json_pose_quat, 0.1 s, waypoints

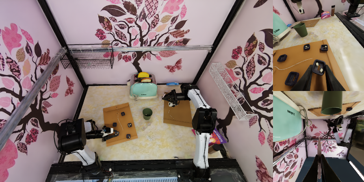R 456 -123 214, -3 98 -18, -100 -3 0, 9. L 218 225 54, 25 -89 -38, -97 -19 -18, 32. Camera -85 39 907, 65 5 -76, 8 -100 0
{"right": {"position": [0.456, -0.123, 0.214], "rotation": [0.445, -0.552, 0.535, 0.460], "gripper": 0.009}, "left": {"position": [0.218, 0.225, 0.054], "rotation": [0.292, 0.609, -0.565, 0.474], "gripper": 0.032}}

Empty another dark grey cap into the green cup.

{"right": {"position": [0.456, -0.123, 0.215], "rotation": [0.443, -0.555, 0.532, 0.461], "gripper": 0.000}, "left": {"position": [0.236, 0.205, 0.090], "rotation": [0.339, 0.585, -0.593, 0.436], "gripper": 0.020}}
